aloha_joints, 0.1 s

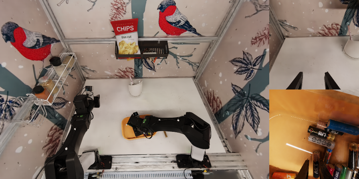R joints 65 108 67 -36 13 41, 197 25 29, 29 11 -95, 36 -93 0, 16. L joints 9 63 37 3 12 4, 366 323 213, 92 -6 -39, -6 -100 1, 37. Camera -109 55 858, 63 0 -77, -1 -100 -1
[0.153, 1.096, 0.641, 0.056, 0.204, 0.062, 0.42, 1.142, 1.878, 1.162, -0.626, 0.224, 0.721, 0.19]

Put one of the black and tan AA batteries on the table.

[0.153, 1.096, 0.641, 0.056, 0.204, 0.062, 0.43, 1.132, 1.921, 1.163, -0.614, 0.208, 0.706, 0.18]
